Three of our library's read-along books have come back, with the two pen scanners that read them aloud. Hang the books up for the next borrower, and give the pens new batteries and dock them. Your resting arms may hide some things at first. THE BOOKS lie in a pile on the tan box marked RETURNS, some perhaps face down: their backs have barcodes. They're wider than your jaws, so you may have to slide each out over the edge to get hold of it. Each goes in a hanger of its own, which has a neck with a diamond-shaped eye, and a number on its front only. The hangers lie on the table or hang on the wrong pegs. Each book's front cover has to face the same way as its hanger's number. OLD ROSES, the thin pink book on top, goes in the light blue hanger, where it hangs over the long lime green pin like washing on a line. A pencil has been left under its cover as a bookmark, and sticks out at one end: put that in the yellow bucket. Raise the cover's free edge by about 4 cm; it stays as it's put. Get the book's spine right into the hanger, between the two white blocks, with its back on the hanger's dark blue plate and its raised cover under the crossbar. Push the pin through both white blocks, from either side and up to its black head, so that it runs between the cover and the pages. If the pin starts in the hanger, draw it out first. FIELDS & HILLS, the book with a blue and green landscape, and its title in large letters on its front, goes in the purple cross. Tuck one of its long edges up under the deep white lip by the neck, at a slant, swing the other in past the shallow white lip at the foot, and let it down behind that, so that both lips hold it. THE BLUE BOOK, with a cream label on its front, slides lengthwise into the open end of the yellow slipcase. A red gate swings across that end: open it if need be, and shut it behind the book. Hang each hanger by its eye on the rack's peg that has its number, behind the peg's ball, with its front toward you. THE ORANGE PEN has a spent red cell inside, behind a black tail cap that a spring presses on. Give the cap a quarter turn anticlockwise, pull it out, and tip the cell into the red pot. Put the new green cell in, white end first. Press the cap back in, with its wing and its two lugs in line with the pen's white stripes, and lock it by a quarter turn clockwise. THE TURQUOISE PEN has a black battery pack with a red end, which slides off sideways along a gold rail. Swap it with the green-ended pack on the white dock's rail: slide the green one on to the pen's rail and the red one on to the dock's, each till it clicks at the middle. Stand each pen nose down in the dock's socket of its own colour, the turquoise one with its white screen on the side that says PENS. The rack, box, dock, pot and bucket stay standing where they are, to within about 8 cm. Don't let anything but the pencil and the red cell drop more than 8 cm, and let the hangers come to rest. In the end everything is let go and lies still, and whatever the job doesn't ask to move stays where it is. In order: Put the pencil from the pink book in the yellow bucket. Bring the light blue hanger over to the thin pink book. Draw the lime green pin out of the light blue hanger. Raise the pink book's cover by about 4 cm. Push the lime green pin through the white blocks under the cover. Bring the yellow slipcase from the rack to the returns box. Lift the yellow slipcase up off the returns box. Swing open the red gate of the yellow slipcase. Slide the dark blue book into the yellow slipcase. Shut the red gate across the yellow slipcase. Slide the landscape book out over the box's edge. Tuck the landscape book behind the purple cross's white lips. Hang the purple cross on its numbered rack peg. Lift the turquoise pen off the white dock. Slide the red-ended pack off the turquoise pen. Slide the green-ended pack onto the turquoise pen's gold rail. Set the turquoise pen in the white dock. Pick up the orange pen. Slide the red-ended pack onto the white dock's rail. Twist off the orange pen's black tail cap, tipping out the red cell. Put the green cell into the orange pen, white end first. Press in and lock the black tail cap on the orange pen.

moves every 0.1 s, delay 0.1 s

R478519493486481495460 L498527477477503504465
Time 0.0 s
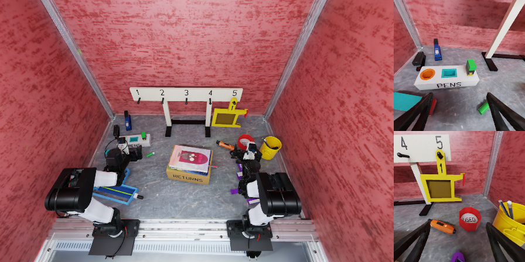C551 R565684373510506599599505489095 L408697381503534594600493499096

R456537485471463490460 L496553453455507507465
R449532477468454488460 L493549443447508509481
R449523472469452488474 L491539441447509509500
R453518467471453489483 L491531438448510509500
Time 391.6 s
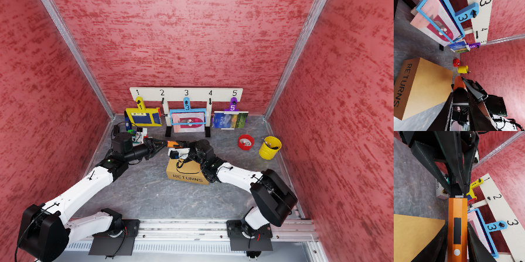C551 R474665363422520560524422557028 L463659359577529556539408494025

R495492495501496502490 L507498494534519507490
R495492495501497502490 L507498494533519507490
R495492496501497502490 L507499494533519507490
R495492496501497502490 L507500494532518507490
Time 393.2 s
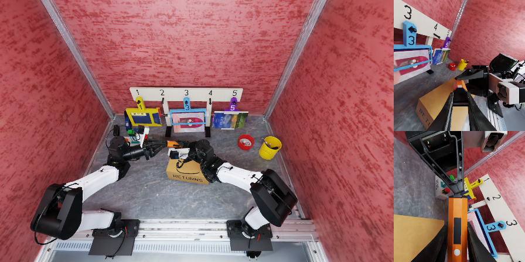C551 R474665363422520560524421557028 L463658359593503537535455418025

R503507501497501499490 L499504501502502501490
R503507501497501499490 L499504500
R503506501497501499490 L499504501
R503506501497501499490 L499504501
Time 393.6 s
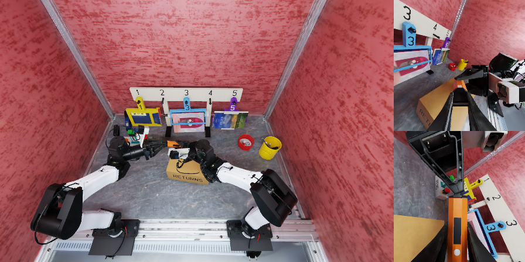C551 R474665363422520560524421557028 L463658359593503537535456417025

R503507501497501499490 L500504500
R503507501497501499490 L500505500
R503507501497501499490 L500505500
R503507501497501499490 L500505500
R503506501497501499490 L500504500
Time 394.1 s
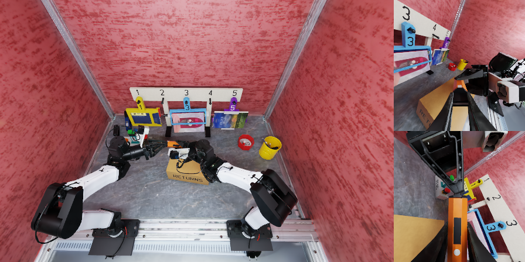C551 R474665363422520560524421557028 L463658359593503536534457416025

R503506501497501499490 L500504500
R502505501 L500503500
R502504501 L500502500
R502503501
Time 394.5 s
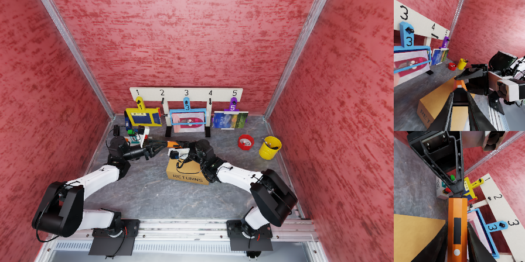C551 R474666363422521559524422558028 L463659359594503535533458415025

R502503501
R502503501
R502503501
R502502501
R502502501
